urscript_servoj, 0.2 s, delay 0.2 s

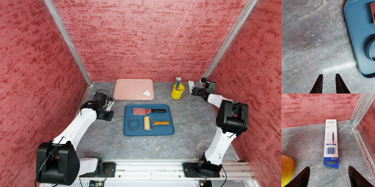R joints -15 120 82 0 -6 -3, 554 -432 102, 77 -11 -62, -14 -99 0, 63. L joints -3 80 57 -48 4 11, 296 271 118, 31 -9 -95, -27 -96 0, 20. Camera -52 59 797, 63 -1 -77, 0 -100 1
servoj([-0.2564, 2.0907, 1.4241, -0.0026, -0.1056, -0.0453]) # right
rq_move(73) # right
servoj([-0.0602, 1.3887, 0.9915, -0.8399, 0.0730, 0.1961]) # left
rq_move(198) # left

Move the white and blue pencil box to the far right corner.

servoj([-0.2605, 2.0573, 1.4014, -0.0056, -0.1084, -0.0504]) # right
rq_move(70) # right
rq_move(199) # left
